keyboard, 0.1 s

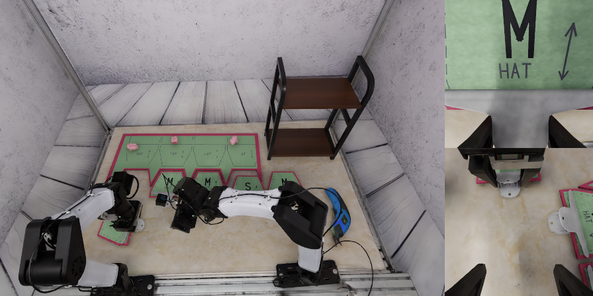R -184 798 327, -64 76 9, 14 0 99, 73. L -353 866 326, 2 100 -1, 6 1 100, 50. Camera 892, -2 79 62, 100 3 0

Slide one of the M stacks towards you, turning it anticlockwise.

R> x1 L> x15
